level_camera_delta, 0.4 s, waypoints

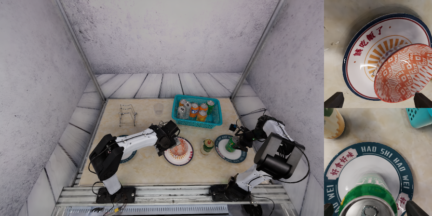R 450 766 408, -37 91 21, 48 -1 88, 87. L 41 782 373, 29 94 15, 86 -33 38, 86. Camera 875, -1 75 67, 100 1 0

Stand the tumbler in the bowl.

R503489495498500500501 L474483561524513510502
